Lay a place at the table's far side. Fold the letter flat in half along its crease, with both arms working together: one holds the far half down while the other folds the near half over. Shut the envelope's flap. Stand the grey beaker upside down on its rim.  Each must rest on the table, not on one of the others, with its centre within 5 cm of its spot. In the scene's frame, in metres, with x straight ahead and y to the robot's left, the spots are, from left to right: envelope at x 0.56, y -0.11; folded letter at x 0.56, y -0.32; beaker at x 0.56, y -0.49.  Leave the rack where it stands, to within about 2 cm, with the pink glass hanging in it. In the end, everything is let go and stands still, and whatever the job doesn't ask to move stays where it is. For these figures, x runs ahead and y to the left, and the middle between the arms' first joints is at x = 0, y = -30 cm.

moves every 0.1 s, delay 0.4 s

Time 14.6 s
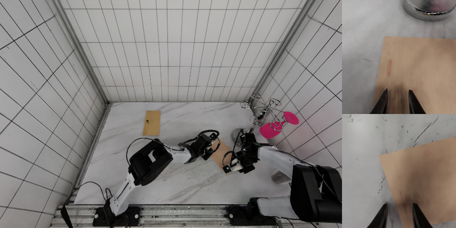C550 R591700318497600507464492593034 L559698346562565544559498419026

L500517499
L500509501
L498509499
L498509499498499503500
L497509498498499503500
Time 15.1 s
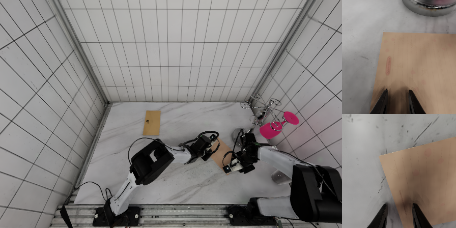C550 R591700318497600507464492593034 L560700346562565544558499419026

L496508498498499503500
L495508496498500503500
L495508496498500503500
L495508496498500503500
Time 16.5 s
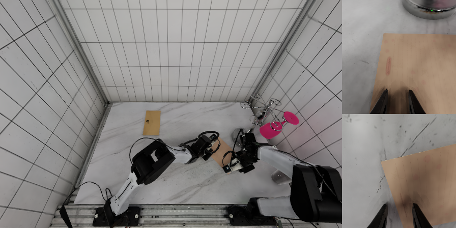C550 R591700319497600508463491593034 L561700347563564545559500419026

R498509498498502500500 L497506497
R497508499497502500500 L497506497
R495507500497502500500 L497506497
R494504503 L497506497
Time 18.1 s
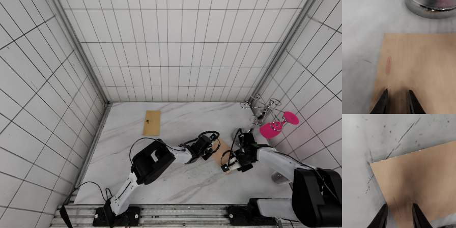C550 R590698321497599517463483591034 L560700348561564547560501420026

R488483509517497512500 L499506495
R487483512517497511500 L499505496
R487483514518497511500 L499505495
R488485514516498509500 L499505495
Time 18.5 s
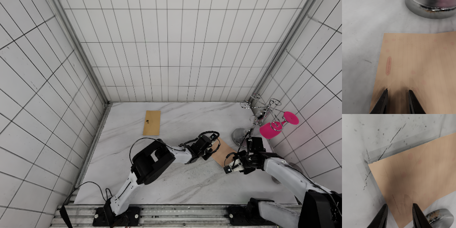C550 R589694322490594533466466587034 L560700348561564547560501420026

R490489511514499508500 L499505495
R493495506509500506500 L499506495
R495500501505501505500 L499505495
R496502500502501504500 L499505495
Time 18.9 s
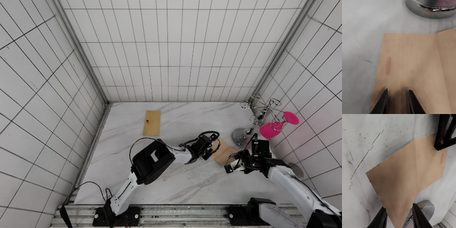C550 R587688325483586548467449580034 L560700348561564547560501420026

R497503500501501504500 L499505495
R497504500501500504500 L499505495
R497504499501500504500 L499505495
R497504499501500504500 L499505495
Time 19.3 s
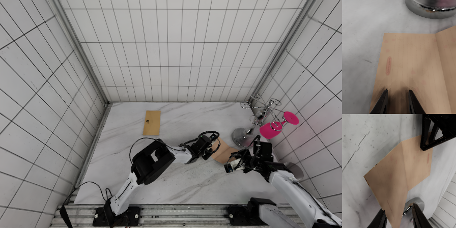C550 R586685326480581555468441574034 L560700348561564547560501420026

R498503499 L499505495
L499506495
L499506495
L499505495
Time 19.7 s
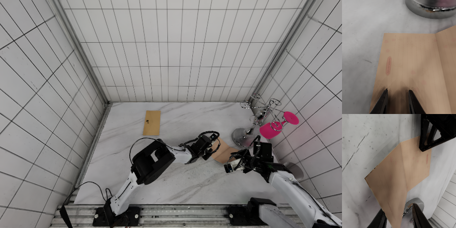C550 R585686326479580556469440574034 L560700348561564547560501420026

L499505495
L499505496
L499505495
L499505495
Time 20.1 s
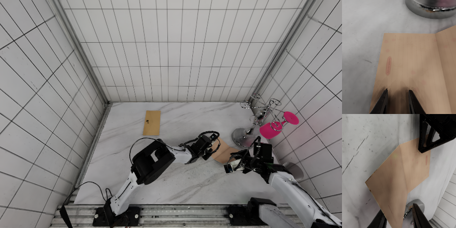C550 R585686326477579556471439574034 L560700348561564547560501420026

R500498503502500500500 L498505495497501501500
R499497505504500500500 L497505494497501502500
R498497506506500501489 L497501494496501502500
R497497507507500502489 L496497493496501503500
R497499505506500502482 L496491493496501503500
R497501503505500502487 L496484493497501502500
R498502501503500501483 L499479495
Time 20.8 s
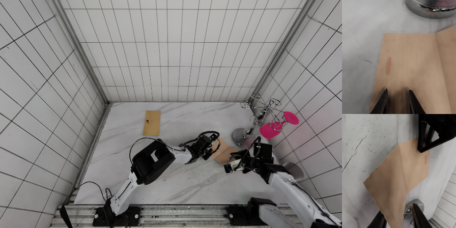C550 R585686327477578558471438573031 L560700348561564547560501420026

R498503499501500500490 L502473497
R499503499499501500494 L505469499500502496500
R502506497496504501500 L506470498500502496500
R504506497496506501500 L508468499501503494500
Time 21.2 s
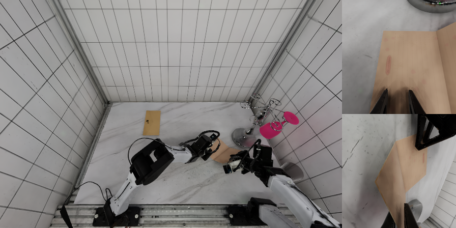C550 R584687327475575561472434570009 L558700346558569545560502420026

R505504499496507501500 L510463500501503493500
R502502508497509500498 L506460506501504491500
R498498517499511500498 L503457512501504490500
R487497529500512500498 L494457524500503488495
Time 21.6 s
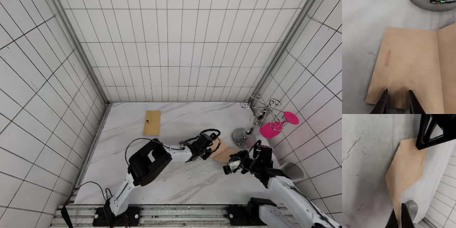C550 R583686328474573563469432566004 L556698346555571544560502420026

R478493538501512501498 L486456537500502486495
R467494543501509502498 L478454549501500484493
R462497542500507501498 L477449557503499482500
R460502538498506500498 L473450560503498483494
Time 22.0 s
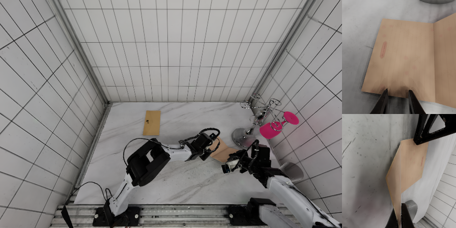C550 R582686330476573564470432567004 L554699344553576538559499419025

R458504537497505500498 L472451561504498484500
R458505535496504499498 L472451563505497485494
R459507534495504499498 L474452564506498485500
R459509533495503498498 L477454565507499485500
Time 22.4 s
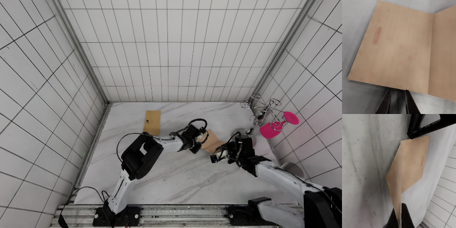C550 R569686342477573564473432568004 L541701353553579530561488422017

R459510532495503497498 L478456565507499485500
R459510531495502497498 L477456567508499485500
R459510531495502497498 L476455569510499485500
R462509527496501498498 L480455569514499486489
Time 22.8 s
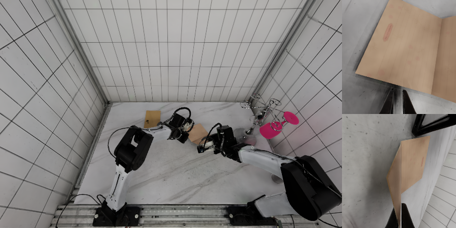C550 R554685355476574563473433569004 L524700368552581526568479430010

R465509524497500498498 L484457566517499487489
R475508515497500499498 L495461556519500488500
R481508509498499499498 L502464549521501489500
R487508502 L508467539520502491500
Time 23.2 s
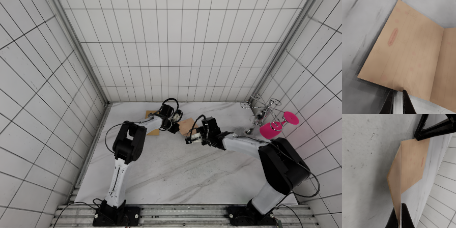C550 R540685367476574563473433569004 L512699383553581524572471437006

R489509499497498499498 L511467535519502491500
R490508498497498500498 L513465533519502491500
R489508497497498500498 L513465532519502491500
R489508497497498500498 L513465532519502491500
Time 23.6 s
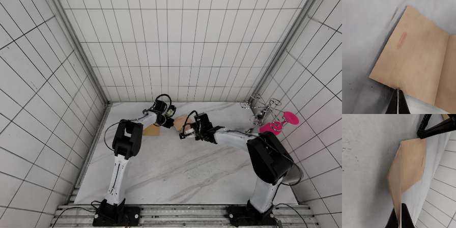C550 R534686374478574563474433569004 L505700391554580526574469440000

R489508497497498500498 L513465531519502492500
R490508496497498501498 L513464531518502492500
R492508495497498501498 L512464530518502492500
R493507494497498501498 L512465530518502492500
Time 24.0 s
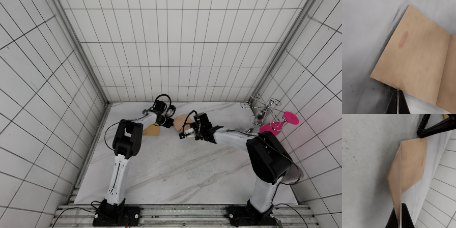C550 R534686374479574564473433569004 L505701392555579526574469440000

R495507494497497501498 L512467527517502492500
R496507494497497501498 L511469525515502493500
R499507494497498500498 L509474521513501494500
R505508496497500498498 L506480516510500496500
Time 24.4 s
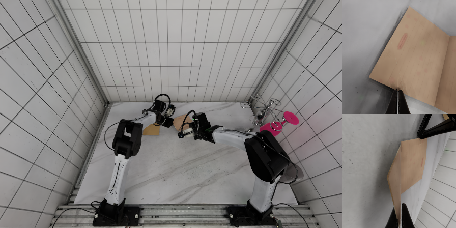C550 R533686375479574564473433569004 L504700393555578528574470439000

R509508497497501497498 L503488510507500498500
R508507498498501497498 L501492506504499499500
R508507498498501497498 L499495503
R507507498498501497498 L499497501
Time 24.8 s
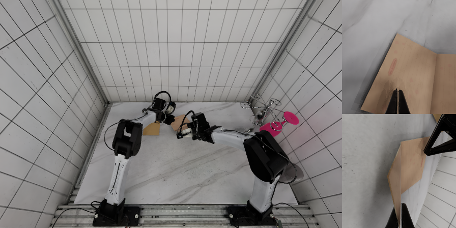C550 R529686374474573563473432568004 L507695398560572534570471435000

R507506498498501498498 L498498499
R506506497498501498498 L499499498
R505506497498501498498 L498499498
R505506497 L498499498
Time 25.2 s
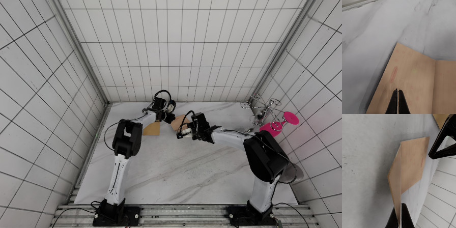C550 R529686374474573563473432568004 L508693400562569537570473434000

R505506497 L498499499
R504506497 L499498499
R504506497 L499497500
R504506497 L499497500
R504505497 L499497500
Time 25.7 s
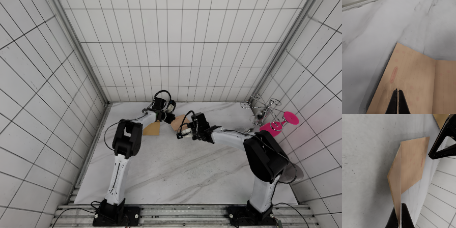C550 R529686374474573563473432568004 L508693400562570537570473434000

R504505497 L499497500
R504505497
R504505497
R504505497
R504505497
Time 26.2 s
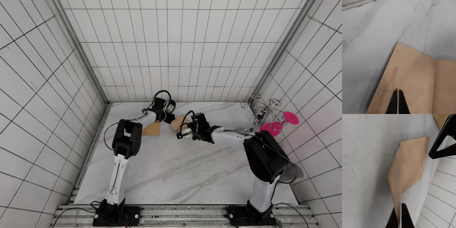C550 R529686374474573563473432568004 L508693400561570537570473434000

R504505497
R504505497498501498540 L497502503501499500500
R504505497498501498540 L494502507504497499500
R500496504502501500540 L488508507504495499500
R488466523513500507524 L482513507504493499500
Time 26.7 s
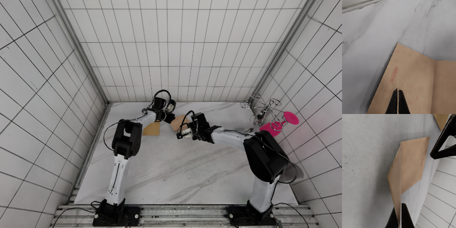C550 R529686374474573563473432568004 L508692400561569538570474434000

R486460526515500508516 L481513507503494499500
R488465521513500507505 L483512507502495499500
R488467520512499506500 L490507507502497499500
R488469520510498505500 L495507505
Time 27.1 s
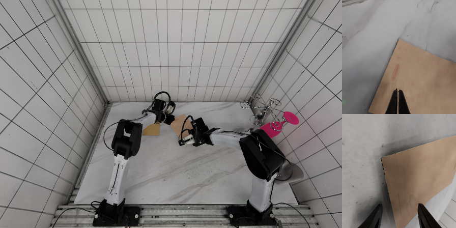C550 R534697367481584551468446578054 L507695399560570538572474436000

R484466526510497506500 L498506504
R481463530510495506500 L498507503
R478460535512493508500 L498506503500499500500
R476462537512491509500 L497506503
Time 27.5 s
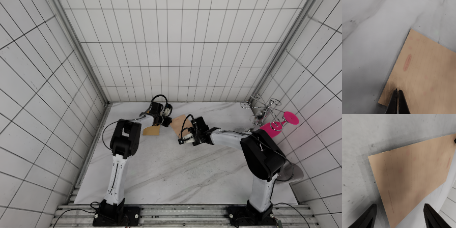C550 R533695368480583553469444576065 L502700399558570540575473439000

R476468535512490511500 L497506502
R475473533512488513500 L497506502
R476480530510486514500 L498506502
R476482531510484516500 L497506502
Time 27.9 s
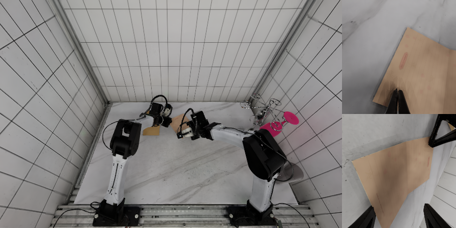C550 R530686375475578558470437572065 L502700399559570541575474439000

R477486532508484516500 L498506502
R479490532506484515500 L498506502
R481495531504484513500 L498505502
R483499530502484512500 L498505502
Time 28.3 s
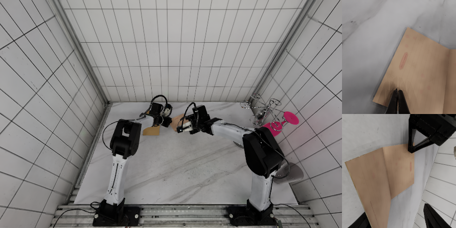C550 R526681382463572558472432567065 L502700399559570541575473439000

R486505528500485510500 L498505502
R488510526499486509500 L499504501
R490512523499489507500 L500504500
R491513521500490506500 L501503500
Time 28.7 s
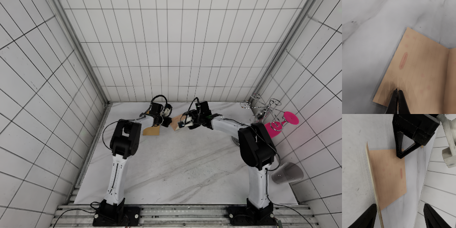C550 R524682391449567553474429565065 L502700399558570542575474439000

R492509518501492504500 L501503499
R492506517503494504500 L501502499
R494505513504496503500 L500501498
R495503512505497502500 L500501497
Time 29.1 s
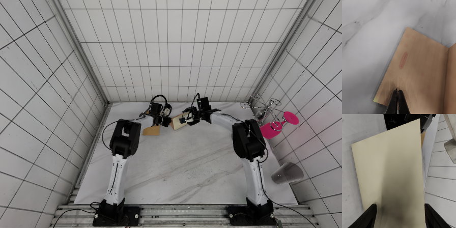C550 R523686399440566545474430566065 L501700400558570542575474439000

R496501511505497502500 L500498497498501501500
R496500511506497501500 L500495496
R495499509506497502500 L499491496
R495498508506497502500 L499488496
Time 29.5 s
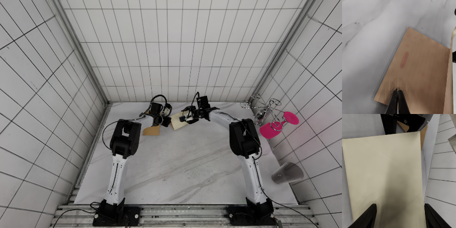C550 R522688403437565542473430567065 L502700400558569542575474439000

R494499508506497502500 L493483497500502500500
R494499508506497502500 L487480497
R495502508505498501500 L477475498502499500500
R496503507503498501500 L471469499502496500500
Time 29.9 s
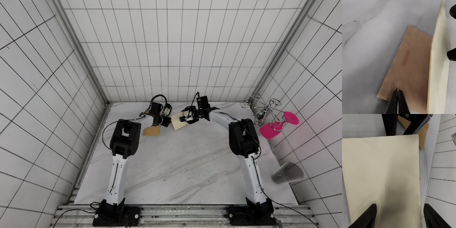C550 R523689404437565542473431567065 L501700400558570541575473440000

R497506506 L470462496503491500500
R497509505500499500500 L472455495504487500500
R498513504 L478452493504485500500
R498514504499500499500 L481452494504485499500
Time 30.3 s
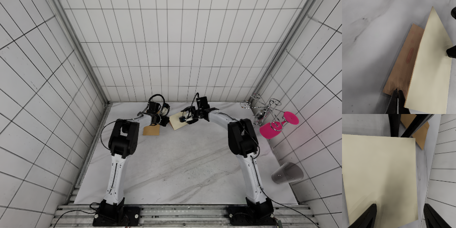C550 R522691405436564542472429565065 L497700400557571541577473442000

R499510501 L487460494504489499500
R500509499497500499500 L491469493503493498500
R501503497496500498500 L495478495502496499500
R501497496496500498500 L498482496502498499500
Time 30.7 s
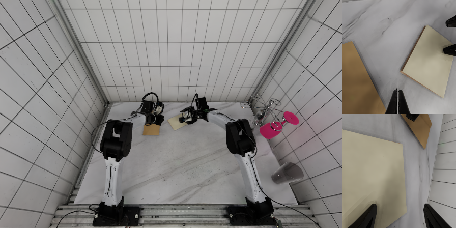C550 R521693406435564542472429564065 L488693399550572547583474451000

R501490496497500498500 L499482497
R501484497 L500482497503500499500
R500481500500501500500 L500482496503500499500
R499478502502501500500 L500482496503500499500
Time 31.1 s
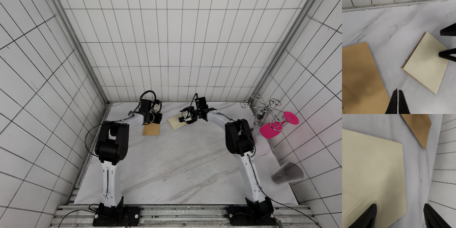C550 R521694407435564541472429565065 L485688398547572552587474458000

R500481502 L500483498503500499500
R499481502 L500487500
R499482502 L501495500
R500483502
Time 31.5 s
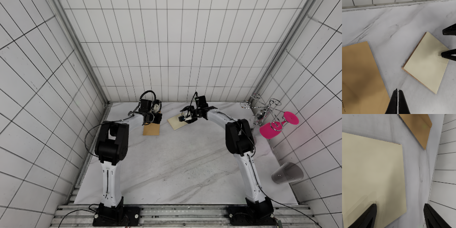C550 R521692407436566540471431567065 L485687397547572552587474458000

R500483501 L500503499
R500484501 L500503499
R500484501 L500502500
R500484502
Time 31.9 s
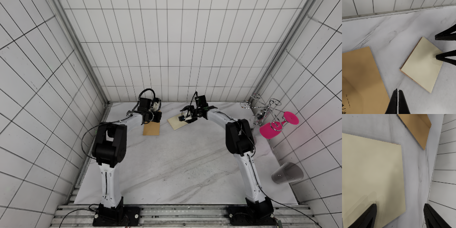C550 R521692407436566540471431567065 L485683397547570554587474458000

R500485502
R500489502
R500495501
hold
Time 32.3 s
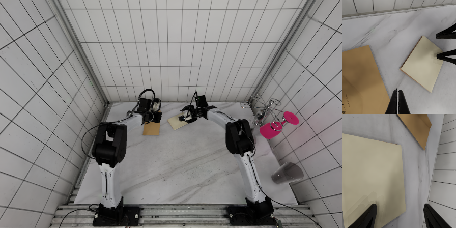C550 R521691407436566540471431567065 L485683397547570554587474458000

R500503500
R500503500
R500503500
R500503500
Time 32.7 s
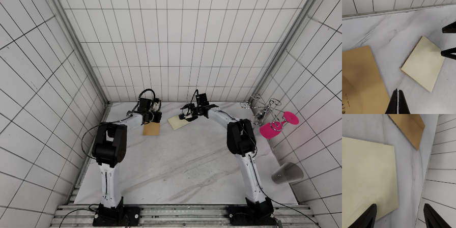C550 R521687407436565542471430565065 L485683397547570554587474458000

R500503500
R500503500
R500502500
R500502500
R500502500
R501499498 L500500499
R502496497 L500499498
R506486494498503501500 L499496496499500500500
R510477491496505501500 L498493494
R519460481492514503500 L497489491498501500500
R527447475489522505500 L496485489497501500500
R538440461483533508506 L499481485495501497500
R544436454481541510506 L502477483493501495500
R549445442478546513508 L511475479490502491514
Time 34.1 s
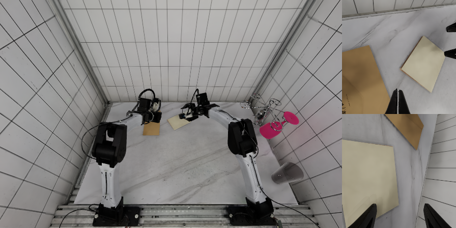C550 R522684406437565542474431568065 L484683397547570554587474458000

R551454436478548514505 L517474477486502488509
R553469430478548516507 L524471475483502484515
R554480427479548517500 L530469473480502482507
R555493424481548518506 L533468471478502481515
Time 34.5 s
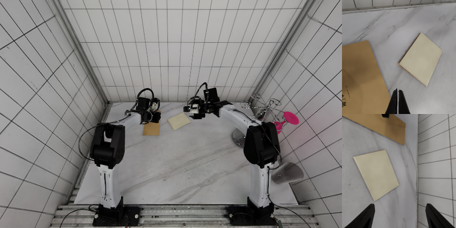C550 R532662393446566551501439580071 L484681394549572549586470459001

R555500423483549519500 L533469470477502481510
R555510424486549520507 L535473468476503482515
R555517426488549521505 L535476466474503483510
R555530428489549521507 L534478465473503484515
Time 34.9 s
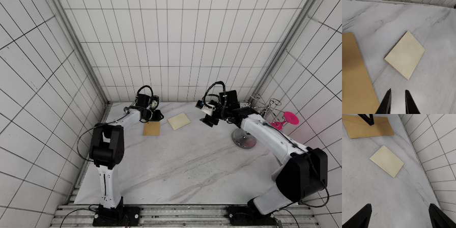C550 R547646370460568562546457577080 L488675389559571539581452465019

R556539430490549520500 L532481466472503484510
R560545434491549516505 L530485465470503485515
R564546436492549512500 L529488466469503485510
R568538444493549507500 L528489465468504486515
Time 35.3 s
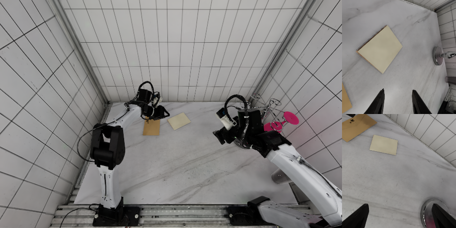C550 R564645344477568569584478550088 L497665384571565526570434475038

R571532449494548503500 L527488465468504487510
R573522458495547501500 L526486465468504487515
R571519463495545500500 L525485466468504488511
R573514467497544500500 L523485467468504489516
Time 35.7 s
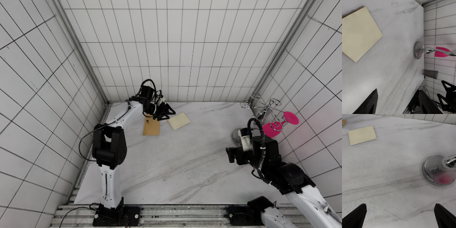C550 R580654322496569573600497508094 L504657377581558511559420490057

R573511470499543500500 L522485469468504489510
R569511471498540499500 L520488472472504491514
R560510475498534499500 L517490475475504493510
R543510482497524499500 L514495482482504495505
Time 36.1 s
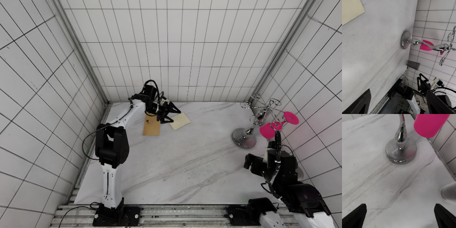C550 R603657309528569567591502459094 L510651370587549497549413510077

R531512486495516500500 L511499487487503497500
R516511494496507500500 L508503489491502499500
R508509499497502499500 L507504491492502500500
R504507502 L507505491494502500500
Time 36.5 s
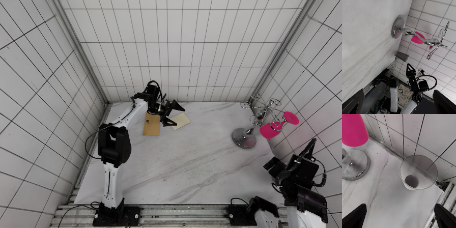C550 R625658297557569544559503419094 L515646365591539486542413527093

R503507502 L506505491494503500500
R503507502 L506505491494503500500
R503507502 L505505492495502500500
R503506501 L503503495497501500500
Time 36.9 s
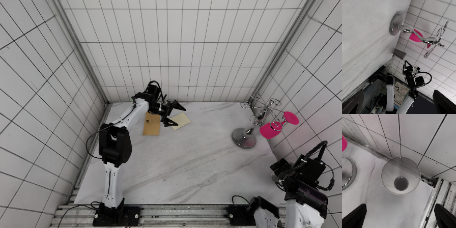C550 R630660294561571536549502413094 L516645364591538484541414531093

R503503500 L501501498
R502501500
hold
hold
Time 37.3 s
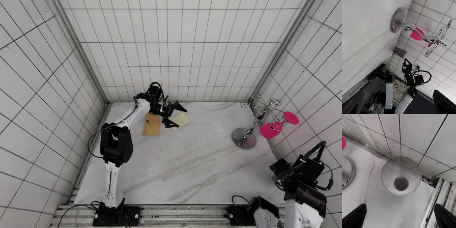C550 R631661294561571536550502413094 L517646362591537481541415533093

hold
hold
hold
hold
